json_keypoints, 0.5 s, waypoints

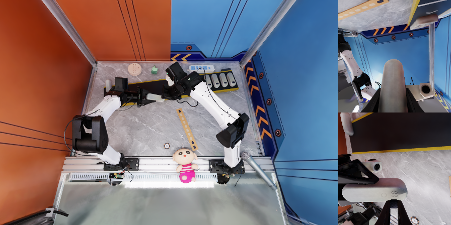R 351 65 199, 11 53 -84, 11 -85 -52, 11. L 351 124 181, 7 -98 -18, 99 4 16, 34. Camera 5 33 853, 36 0 -93, 2 -100 0
{"right": {"points": [337.6, 1.3, 300.3, 349.0, 77.6, 207.1, 352.5, 51.4, 191.2]}, "left": {"points": [342.7, 241.6, 202.2, 377.4, 124.8, 185.4, 324.3, 122.6, 177.0]}}

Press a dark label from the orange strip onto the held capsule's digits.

{"right": {"points": [338.4, 1.9, 298.0, 349.9, 73.3, 201.7, 352.2, 56.2, 191.4]}, "left": {"points": [342.7, 241.6, 202.3, 367.8, 124.4, 184.1, 333.7, 123.0, 178.6]}}
